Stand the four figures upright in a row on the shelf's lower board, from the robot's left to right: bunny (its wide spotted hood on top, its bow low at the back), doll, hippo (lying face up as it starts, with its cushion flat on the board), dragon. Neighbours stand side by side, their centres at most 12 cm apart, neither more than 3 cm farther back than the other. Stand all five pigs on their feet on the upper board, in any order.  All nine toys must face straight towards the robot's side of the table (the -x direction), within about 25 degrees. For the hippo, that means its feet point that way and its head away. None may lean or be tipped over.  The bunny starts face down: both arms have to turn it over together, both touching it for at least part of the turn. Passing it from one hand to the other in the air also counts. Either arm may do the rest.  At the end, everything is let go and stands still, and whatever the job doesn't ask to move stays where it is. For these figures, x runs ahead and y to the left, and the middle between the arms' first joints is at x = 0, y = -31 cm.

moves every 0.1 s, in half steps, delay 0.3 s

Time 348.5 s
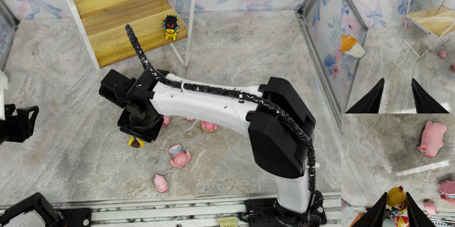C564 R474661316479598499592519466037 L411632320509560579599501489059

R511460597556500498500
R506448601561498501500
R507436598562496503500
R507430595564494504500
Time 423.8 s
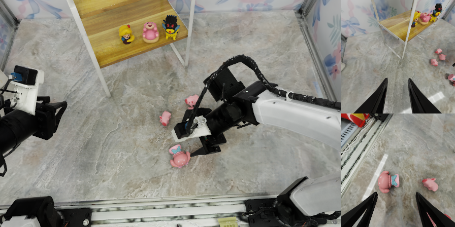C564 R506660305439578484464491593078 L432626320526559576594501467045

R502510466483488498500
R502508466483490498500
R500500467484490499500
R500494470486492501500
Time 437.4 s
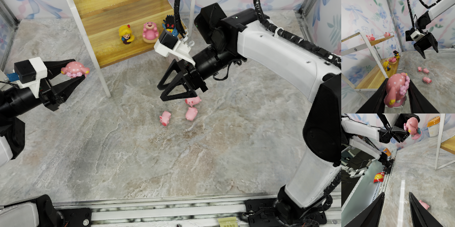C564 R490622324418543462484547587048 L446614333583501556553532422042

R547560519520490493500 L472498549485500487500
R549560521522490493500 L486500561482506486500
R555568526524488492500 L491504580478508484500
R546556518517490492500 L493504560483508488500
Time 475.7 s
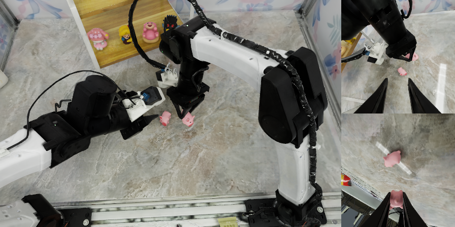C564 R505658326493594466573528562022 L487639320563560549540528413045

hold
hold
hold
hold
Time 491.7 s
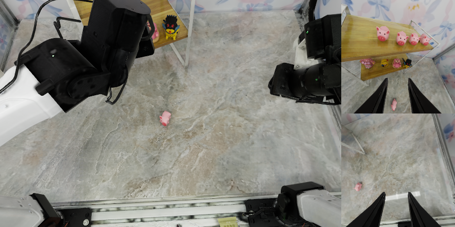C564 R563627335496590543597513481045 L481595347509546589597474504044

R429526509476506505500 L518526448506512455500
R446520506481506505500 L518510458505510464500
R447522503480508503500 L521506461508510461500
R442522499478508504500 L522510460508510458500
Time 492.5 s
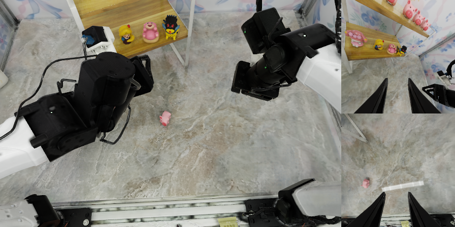C564 R543638338492597523597513478045 L484608334527541587585448498044

R424528495474506502500 L520528450506510455500
R444524492478504501500 L517512462506508465500
R447526490477506500500 L515508463505508464500
R442524489476506501500 L512508460505510461500
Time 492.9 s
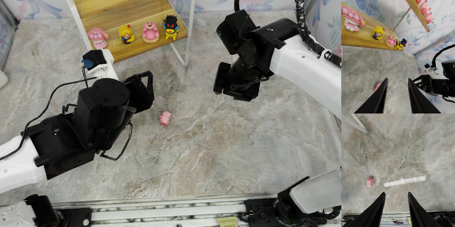C564 R533643338490599513596513475045 L485615329535537586577437495044

R424530493473506501500 L510528447504512459500
R446526488477504500500 L510516460505510466500
R449528483476504498500 L507510462504510469500
R445526484474506499500 L502506463504510469500
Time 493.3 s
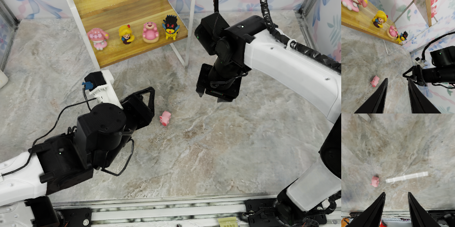C564 R523648339488599504596512473045 L486622323542533585568427494044

R429530489473504501500 L498522454501510472500
R448528484477504500500 L501514464501508479500
R459528483477502500500 L500514470501508484500
R466522485480504497500 L498512474502508489500
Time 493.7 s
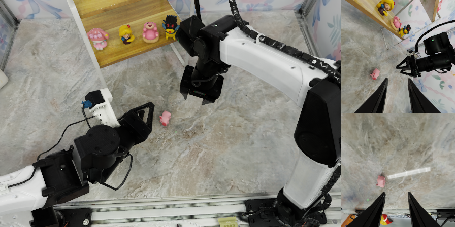C564 R512653339486599495595512472045 L485629317548529583560421493044

R460522493482502499500 L494522472501508494500
R463526491483500498500 L494522472500508497500
R478520484484500495500 L499510478501508494500
R485516487486502495500 L501498484502506493500
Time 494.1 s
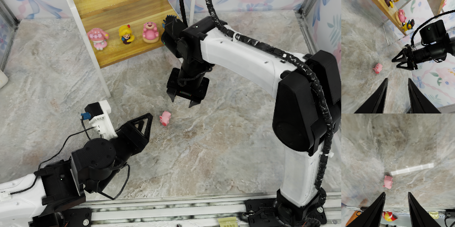C564 R504657339483598488595512470045 L484635313551529581557418493044

R487512487486502495500 L503492490504504492500
R489514488488500494500 L503490490504504492500
R489516488488500494500 L503492490504504495500
R490516487488500494500 L503494490502504496500
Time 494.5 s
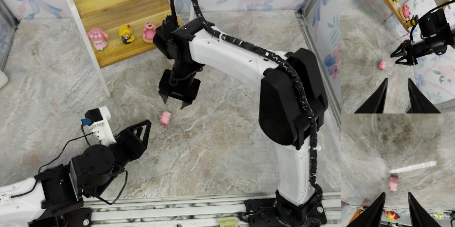C564 R499660339482597484595513470045 L483638311552530580558419493044

R489516486488500494500 L502494493
R490514487488500494500 L500494497
R495512486488500494500
R502510486490500493500
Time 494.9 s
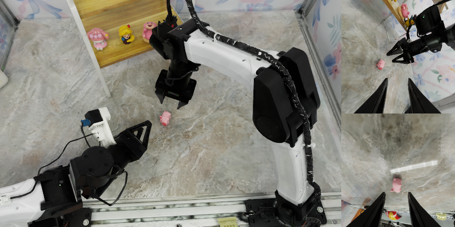C564 R497662340481597483594513470045 L484637310553529579556418492044

R505508484490500493500
R506506485491500492500
R506506485491500492500
R506506485491500492500
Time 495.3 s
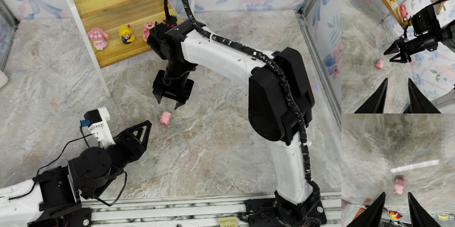C564 R495663340480596481594514470045 L484637310554528579555417491044

R506506488492500493500
R507506490494500495500
R505502494
hold
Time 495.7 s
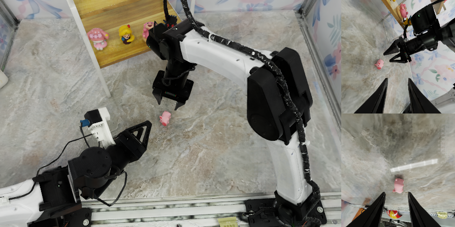C564 R495663339482596479595511470045 L484637310555528579555417491044

hold
hold
hold
hold
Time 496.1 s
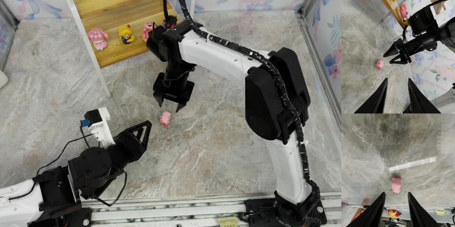C564 R496664338484596477595509469045 L484637310555528579555417491044

R486518508505504506500
R475534514510506510500
R479548509509504508500
R486550498504502505500
R489542496
R494540495
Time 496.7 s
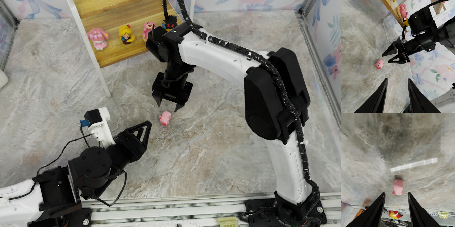C564 R495666338482596479594511468045 L484637310555528579555417491044

R498536491499500498500
R502530489
R501520492499500498495
R504516495499500498495
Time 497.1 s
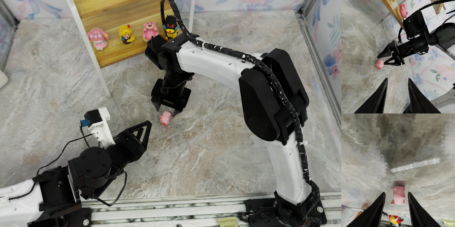C564 R494671337481596479594512468045 L484637310555528579555417491044

R503512498500500500494
R503512498500500500494
R503512498500500500494
R503512498500500500494
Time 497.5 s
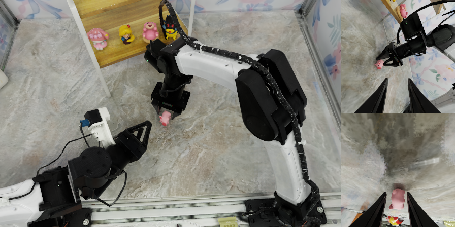C564 R493673336482596479594511468040 L484637310555528579555417491044

R503508498500500500494
R502504499500500500494
R500502500500500500494
R500500500500500500494
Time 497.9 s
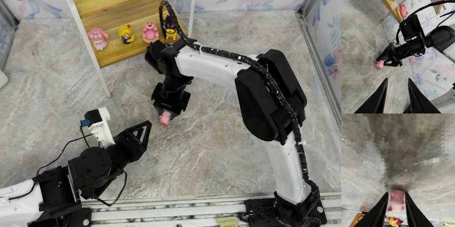C564 R494674336482596478594511468032 L484637310555528579555417491044

R500500500500500500494
R500500500500500500494
R500500500500500500494
R502500499500500500495
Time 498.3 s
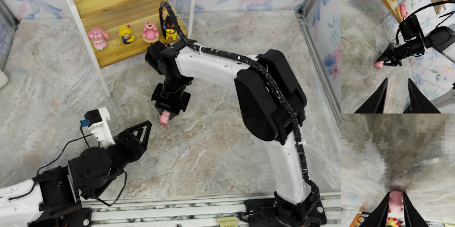C564 R494675336482596479594511468024 L484637310555528579555417491044

R502500499500500500495
R506480495496500498507
R512460489495500496500
R503434498499498508500
R490410513507498522500
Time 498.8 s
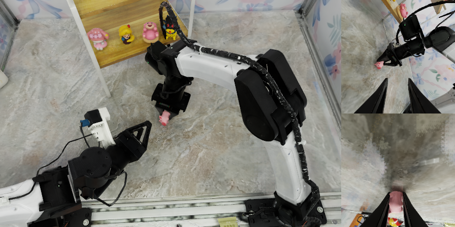C564 R494675336482596479594511468023 L484637310554528579556417491044

R477402525516496538500
R467398533526494551500
R472398526531492557500
R478404517529492558500
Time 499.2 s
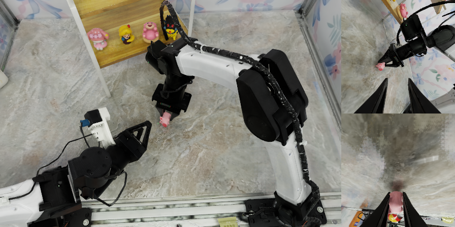C564 R494671334480595476594511468023 L484637310554528579556417491044

R486410511528492554500 L511498514503500498500
R488416511526494548500 L521498527504502495500
R490426513523496540500 L528496534505502494500
R488440514519496531500 L525482529506502491500
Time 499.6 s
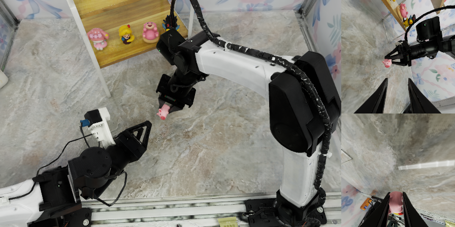C564 R492660335460590484589534470023 L484637310555528579556417491044

R488452514515496523500 L527470525507502487500
R491458512515496519500 L524468525507502487500
R494460509515496516500 L519482525504500492500
R497458510514496515500 L515488523504500495500
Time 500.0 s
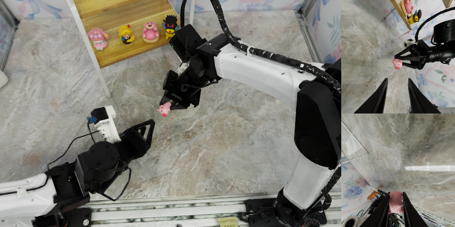C564 R492654335447584488583548472023 L486641313554531579558419492044

R497456510514498515500 L517488522504500495500
R498458511514498515500 L517488522504500495500
R499460508514498515500 L516490521504500495500
R497460510513498513500 L513486517505500494500
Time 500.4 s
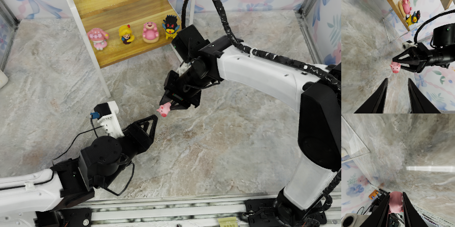C564 R492653335445583489582551473023 L487641316554530579557418492044

R496462511514498512500 L511484512505500494500
R494464512513496510500 L510482510504500492500
R496464511513498510500 L509482508504500492500
R496466511513498510500 L509482508502500493500
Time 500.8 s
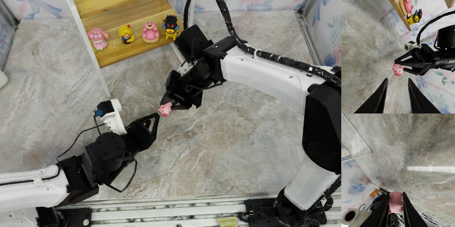C564 R493652334443582490581553473023 L488642318553531579558419492044

R496468511510498510500 L509484508504500495500
R496480508508498507500 L508486507
R498494504 L504492505
hold
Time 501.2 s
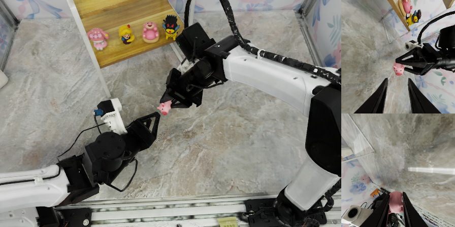C564 R492649335441580492579556475023 L489641318554529579557418492044

hold
hold
hold
L514492509505506496500
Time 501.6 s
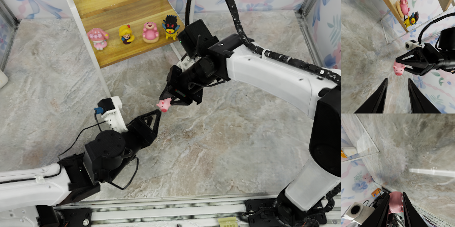C564 R492647336439579494578558477023 L489640319554528579555417491044

L529486521512510493500
L533494530511508494500
L531500531508506497500
L523498527505504496500
L518498524
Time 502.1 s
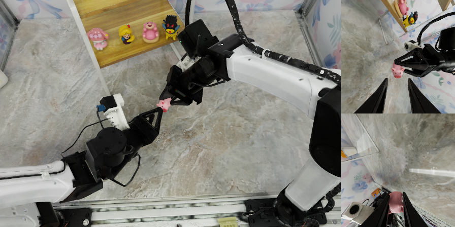C564 R492647336439579494578558478023 L491640321555526579555417489044

L512504519502500499500
L508510514500500503500
L504506509500500503495
L501504504500500500495
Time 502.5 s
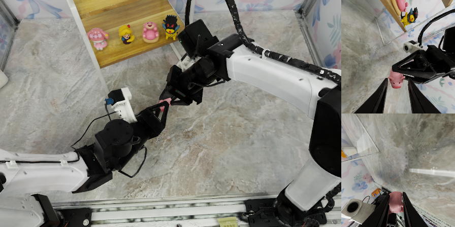C564 R492647336439579494578558478023 L495641326556524579555417486044

L498504501500500500494
L498506501498500501494
L497504500498500501494
L499502498500500500494
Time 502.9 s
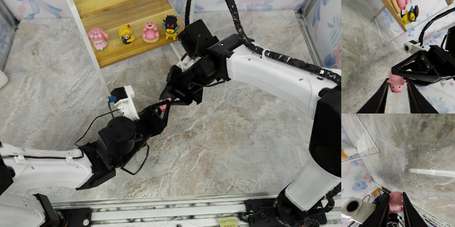C564 R492647336439579494578558478023 L496642327557524579555418486040

L499502498500500500494
L499500498500500500494
L500498497502500499494
L500498497502500499494
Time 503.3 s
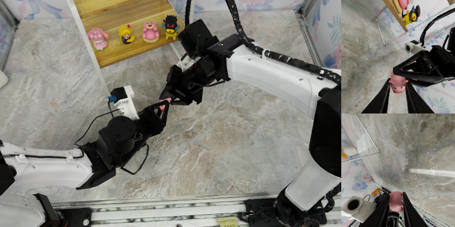C564 R492647336439579494578558478023 L495642328556525579556418487032

L502498499500500497495
L500498500500500497495
R500500500499500498519 L500498500500500497507
R500502500499500498519
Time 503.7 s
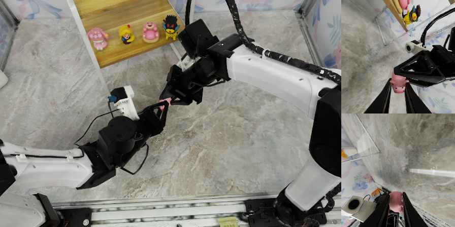C564 R492647336439579494578558478023 L495643328556526579556418487028

R500502500499500498512
L498508497
L498512497
L498514497495500504500
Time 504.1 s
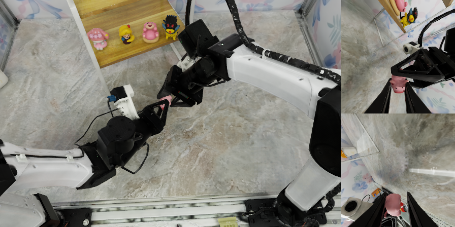C564 R492647336439579493578558477041 L496641328556523579554417485028

R516488495496498498500 L496512498
R533476487494496495500 L496512498
R546458488495496496500 L498512497
R551444491499496498500 L498508497
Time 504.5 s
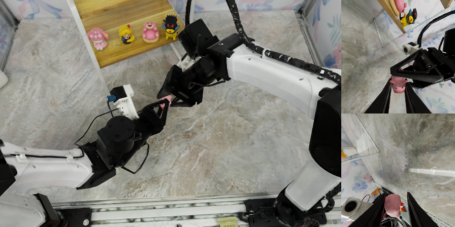C564 R492647336439579493578558477041 L496641328557522579554417485028

R553448500516494498500 L497504500
R552456508532492496500
R559468508544488489500
R574484504551486481500 L500496500
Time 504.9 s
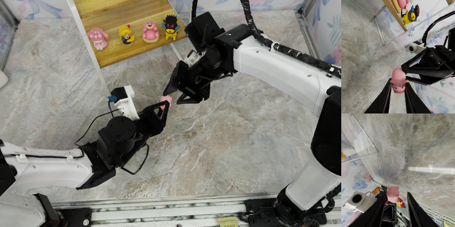C564 R498643336441580491580555476041 L496642327557525578555417486028

R587494502553486477500 L489498508501492514500
R594492504557486476500 L478500517501488532500
R593486507559484475500 L467478525504482545500
R593484507561484474500 L465452534509480551500
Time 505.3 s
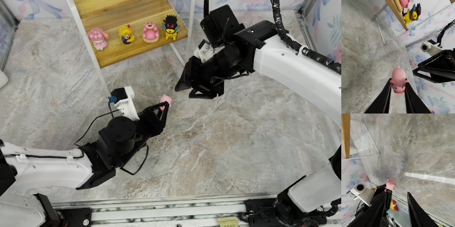C564 R506638337445583503583555490041 L495643327556526578556418487028

R583484507557486476500 L461430532512480552500
R578486506553486477500 L455430527508482554500
R560488507545488480500 L456444518506484551500
R553488507541490481500 L454442515505486549500
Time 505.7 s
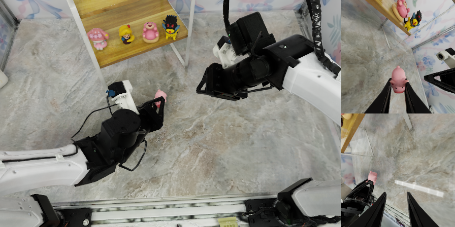C564 R520635336454586522589546508041 L492639331545533583569428491028

R550490507538490484500 L453438514505486546500
R554488504539490485500 L453426514506486544500
R544488504532492489500 L457432513507488535500
R540486502534490489500 L457430513505488534500
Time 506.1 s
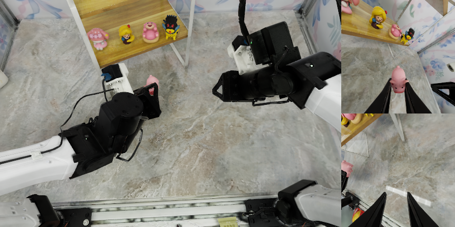C564 R530633335459584536591535521041 L488628333532537587582444493028

R541486501534490489500 L456428511504488535500
R549488498539490488500 L456414511507488535500
R537486499533492490500 L462424509506490528500
R534484499533490490500 L460426510505488529500
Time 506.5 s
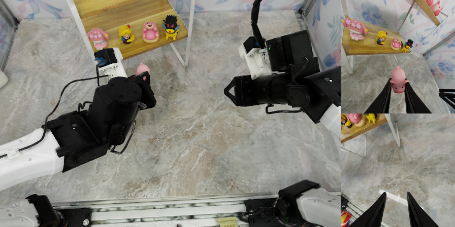C564 R536631334462580546592527529041 L483618335522539590590457496028

R537486499534490489500 L458426514501488532500
R545490496537490489500 L458414517501486534500
R529490495530490493500 L465438514502488529500
R522488496531490491500 L462452516497486532500
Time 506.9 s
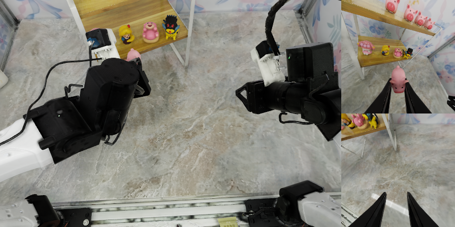C564 R543629333465575555592518534041 L479607337514538591595467499028

R524488495532490493500 L456458521492484539500
R527492492530492493500 L457450523491484534500
R530492493528500494500 L452442529491482534500
R526496495525502496500 L445450534486478538500
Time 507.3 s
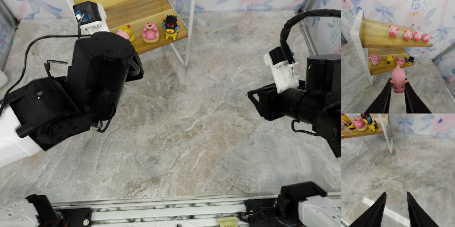C564 R550628331467569564592509538041 L475596339505538592597477504028

R518500497516502498500 L444458552485478539500
R510500503512500499500 L446468561485478537500
R498498507508496501500 L458486567491486524500
R496498505508496501500 L474496565498494514500
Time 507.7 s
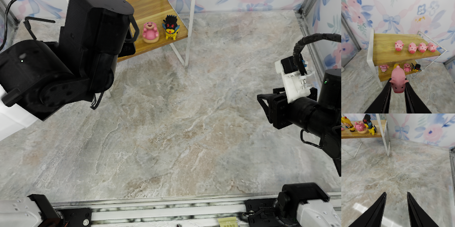C564 R556627329471562572593502536041 L470585345491540591598489514028

R495498504508496501500 L488500557502500506500
R495500504507498500500 L503494543506504501500
R496498505506498501500 L506498538504504499500
R498496504 L502502536
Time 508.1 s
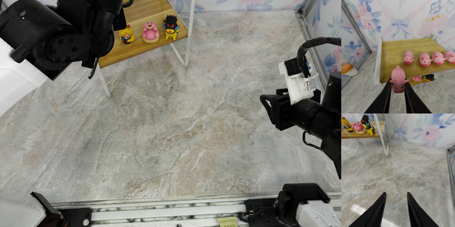C564 R557627329471561573593501536041 L463583356479542588597501523028

R500496503 L498508534
L499512531503500500500
L502514526
L504516522
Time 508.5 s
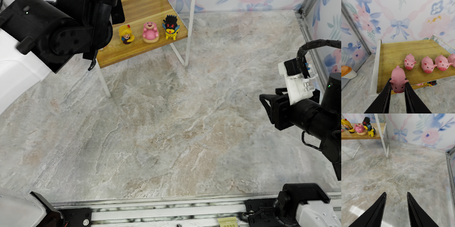C564 R556627329470560575593500537041 L462583360479541589597500523028

L502518519498500501500
L501520514
L501520514
L503516513
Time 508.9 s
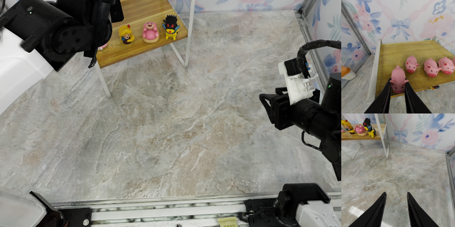C564 R556626329470559575593500537041 L461585362478541589597500524028

L501508512
L503504510
L503504510
L502506509
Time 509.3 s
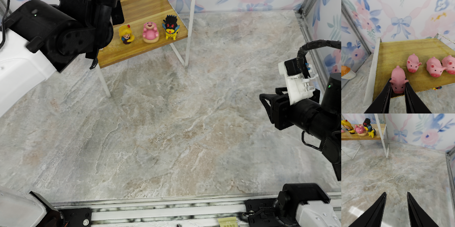C564 R556626329470559575593500537041 L461587363478542588597501524028

L502504509
L503506508
L505506506
L504504505
L502504503
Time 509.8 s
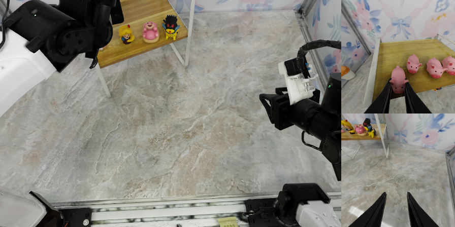C564 R556626329470559575593500537041 L460587364478541588597500524028

L501506502
L500504500
L500504500
L500504500
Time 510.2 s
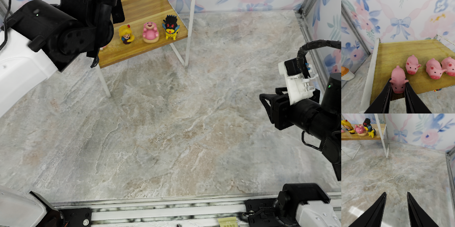C564 R556626329470559575593500537041 L461587364479541589597500524028

L500504500
L500504500
hold
L499504498
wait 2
L499504498498500501518
L499504498498500501518
L499502498498500501511
L498492497
L498490497
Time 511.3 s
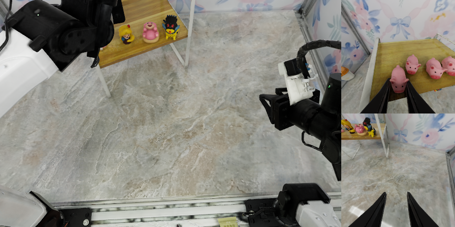C564 R556627329470559575593500537041 L461588365479542588597501523039

L498490497
L500488480502496499500
L502488463500496500500
L504480442500494503500
L506474422
L515466418504500499500
